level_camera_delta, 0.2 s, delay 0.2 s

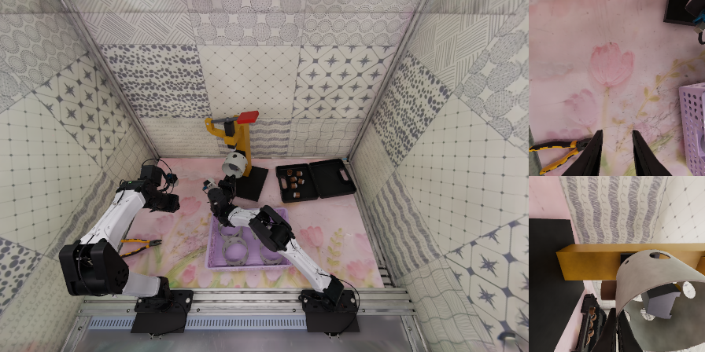R -146 764 610, 28 1 96, 0 -100 1, 2. L -376 741 436, 6 95 32, 99 -1 -14, 32. Camera 895, 0 78 63, 100 -1 0

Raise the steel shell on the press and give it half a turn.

R499517500502499500498 L500500500500500500499
